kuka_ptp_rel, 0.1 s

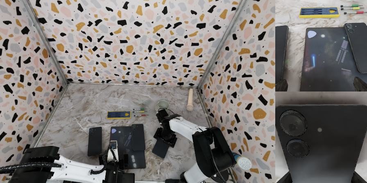R joints 20 92 50 -49 0 50, 229 -220 21, -2 -1 -100, -49 -87 2, 80. L joints -90 95 49 -48 -57 -94, 142 61 87, 84 4 -54, 5 -100 1, 94. Camera -99 -40 831, 68 -1 -74, 1 -100 3

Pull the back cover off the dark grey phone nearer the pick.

R: PTP_REL {A1 1.64, A2 0.30, A3 1.64, A4 -1.28, A5 0.10, A6 0.63}
R: GRIP(60.4)
L: GRIP(94.6)
